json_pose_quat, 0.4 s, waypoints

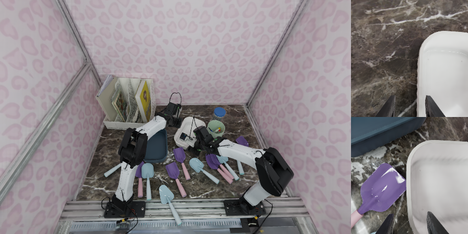R 310 -37 91, 38 46 -80, 87 -47 15, 37. L 491 25 95, 49 -36 -79, -42 -89 15, 37. Camera -119 60 894, 64 -2 -77, -2 -100 1
{"right": {"position": [0.310, -0.037, 0.091], "rotation": [0.096, -0.804, -0.505, -0.299], "gripper": 0.037}, "left": {"position": [0.491, 0.025, 0.095], "rotation": [0.139, 0.929, -0.185, 0.289], "gripper": 0.037}}

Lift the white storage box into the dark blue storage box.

{"right": {"position": [0.318, -0.022, 0.090], "rotation": [0.105, -0.795, -0.509, -0.311], "gripper": 0.036}, "left": {"position": [0.500, 0.010, 0.090], "rotation": [0.145, 0.924, -0.193, 0.297], "gripper": 0.036}}
